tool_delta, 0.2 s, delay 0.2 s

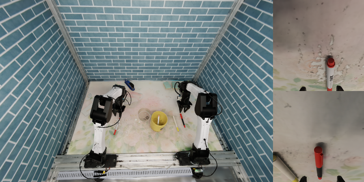R 395 824 468, 2 92 -39, 100 0 4, 33. L -140 825 427, -12 93 -34, 96 3 -27, 34. Camera 876, 1 77 64, 100 -1 0

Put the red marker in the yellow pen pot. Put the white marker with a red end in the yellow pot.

R500500500500500500501 L493506502498496500501
